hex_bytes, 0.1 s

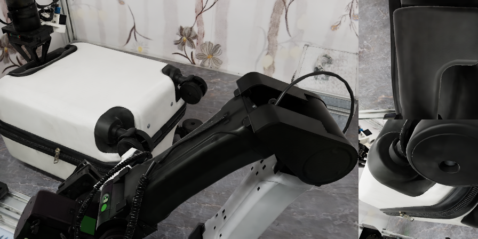R -157 477 445, -22 23 95, 56 83 -7, 48. L -353 430 779, 0 100 -2, 89 0 -46, 28. Camera 642, 0 62 79, 100 0 0

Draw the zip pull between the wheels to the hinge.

7867BF84C7A6832736A7B800800800800800800D47
